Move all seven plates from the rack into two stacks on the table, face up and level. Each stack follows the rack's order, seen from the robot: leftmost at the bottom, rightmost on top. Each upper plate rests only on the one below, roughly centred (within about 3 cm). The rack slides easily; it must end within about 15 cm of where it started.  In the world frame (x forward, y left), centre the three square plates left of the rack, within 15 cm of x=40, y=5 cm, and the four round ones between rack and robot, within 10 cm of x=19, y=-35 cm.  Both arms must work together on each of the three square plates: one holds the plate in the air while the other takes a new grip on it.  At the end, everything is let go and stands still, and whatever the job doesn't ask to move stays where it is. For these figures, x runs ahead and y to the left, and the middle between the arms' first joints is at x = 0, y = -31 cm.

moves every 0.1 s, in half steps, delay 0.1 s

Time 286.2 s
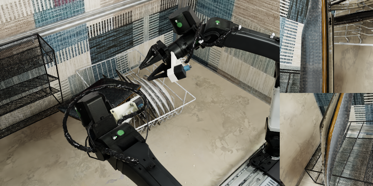C541 R503639429419547465451413498048 L477645396499542591545581463008

L493494505
L495498504
L496500501
hold
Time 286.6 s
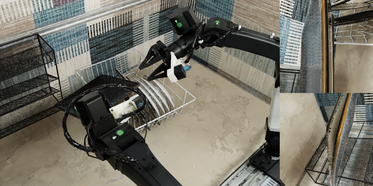C541 R503639429419547465451413498048 L477645397498541591545582464008

hold
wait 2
R472510493501498496500
R445520488501494491500
R428530484500492487500
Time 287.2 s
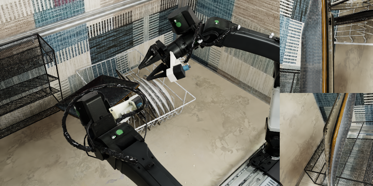C541 R499637428419546464451413497048 L476645397498541591545582464008

R445540490498496484500
R462542490499500485500
R475532490499500492500
R476522487
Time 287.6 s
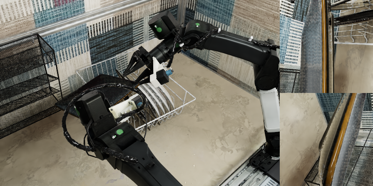C541 R490644426423551462446416496048 L476644397498540591544582465008

R480516492
R477514496
R478508497
R476504498
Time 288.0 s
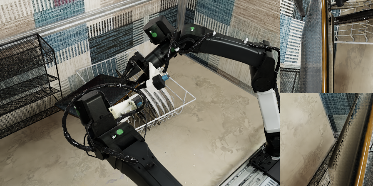C541 R487647424425553461445417495048 L476644397498541591544582465008

R478504497
R478506497
R478508499
R478506499
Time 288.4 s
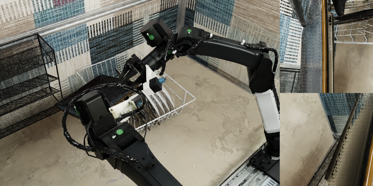C541 R485648422425553461445417494048 L476644397498541591545582464008

R484502502
R488500502
R491496505
R493496505
